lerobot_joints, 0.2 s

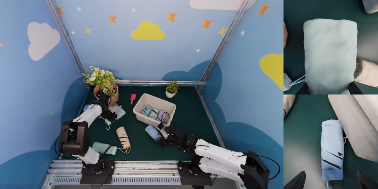R joints 52 55 25 -19 5 6, 176 -106 83, 46 44 -77, 68 -73 -2, 82. L joints -3 89 60 -44 14 37, 323 249 95, 27 -25 -93, -67 -74 0, 50. Camera -140 40 882, 66 -1 -75, 1 -100 1
{"right_j1.pos": 51.7, "right_j2.pos": 55.4, "right_j3.pos": 24.7, "right_j4.pos": -19.4, "right_j5.pos": 4.6, "right_j6.pos": 6.5, "right_grip.pos": 89, "left_j1.pos": -2.5, "left_j2.pos": 88.9, "left_j3.pos": 59.8, "left_j4.pos": -43.9, "left_j5.pos": 13.9, "left_j6.pos": 37.5, "left_grip.pos": 54}

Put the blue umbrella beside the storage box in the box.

{"right_j1.pos": 51.5, "right_j2.pos": 55.8, "right_j3.pos": 23.3, "right_j4.pos": -17.8, "right_j5.pos": 3.7, "right_j6.pos": 5.0, "right_grip.pos": 89, "left_j1.pos": -2.5, "left_j2.pos": 88.9, "left_j3.pos": 59.8, "left_j4.pos": -43.9, "left_j5.pos": 13.9, "left_j6.pos": 37.5, "left_grip.pos": 11}
